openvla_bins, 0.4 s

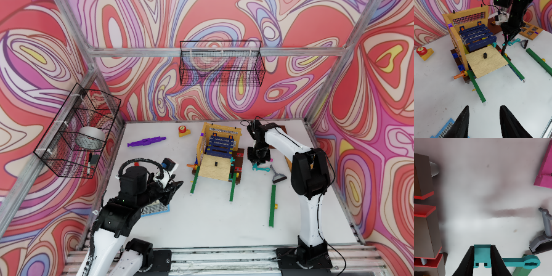R 238 125 979, 0 63 78, 99 8 -7, 19. L -110 152 712, 56 -18 81, 76 49 -42, 33. Camera 905, -1 -63 -77

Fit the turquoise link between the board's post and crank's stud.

124 123 123 145 117 164 0 128 128 128 128 128 128 95
